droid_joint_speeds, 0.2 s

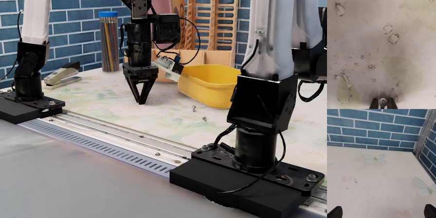R joints -2 88 13 65 4 -8, 367 -331 123, 98 -11 -19, -8 -99 15, 94. L joints -43 99 53 -44 0 -14, 201 117 13, 1 0 -100, -50 -87 0, 8. Camera -539 -562 296, 74 60 -30, 63 -78 0

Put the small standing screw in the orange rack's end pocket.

[0.00, 0.00, 0.00, 0.00, 0.00, 0.00, 0.00, 0.00, -0.04, 0.01, -0.05, 0.00, 0.03, 1.00]
